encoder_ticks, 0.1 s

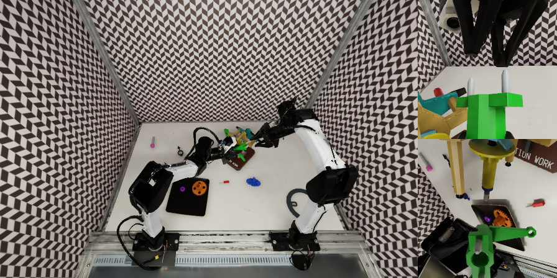R joints 7 103 109 -79 -42 42, 361 -144 260, 12 68 -72, -45 -61 -65, 33. L joints -36 104 59 40 38 13, 353 -73 217, 28 -96 -8, -95 -27 -16, 26. Camera -120 56 881, 63 1 -78, 0 -100 -2
2125,3224,3283,1145,1565,2524,33,1643,3230,2719,2500,2475,2199,26

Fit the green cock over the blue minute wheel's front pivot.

2117,3215,3303,1124,1560,2509,33,1643,3230,2719,2500,2475,2199,0
